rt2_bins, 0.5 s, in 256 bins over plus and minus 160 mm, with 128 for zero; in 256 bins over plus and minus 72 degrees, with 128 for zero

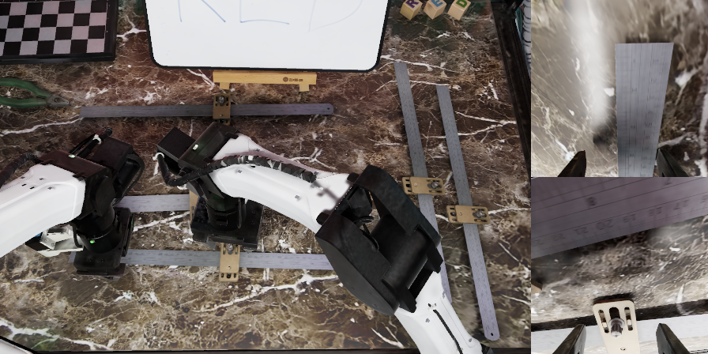R 216 25 29, -25 -3 -97, -16 -98 7, 53. L 190 215 19, -21 1 -98, 98 -5 -21, 54. Camera 3 -14 839, 38 -2 -93, -1 -100 2

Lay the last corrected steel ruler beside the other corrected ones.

0 129 130 140 131 124 128 108 129 128 140 128 128 128 104
